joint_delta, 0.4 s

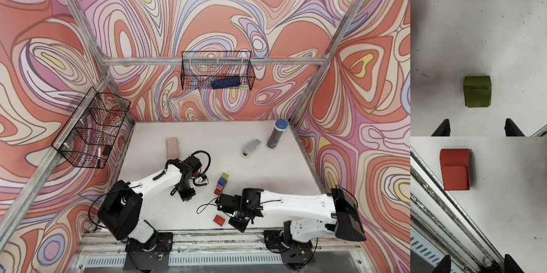R joints 75 81 57 -65 1 19, 62 -84 89, 1 1 -100, 83 -56 0, 52. L joints -38 87 56 -59 -1 21, 194 153 61, -1 2 -100, -86 -51 0, 53. Camera -116 59 876, 64 -1 -77, -2 -100 0

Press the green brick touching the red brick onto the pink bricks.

R500500500500500500499 L501533434600499491499
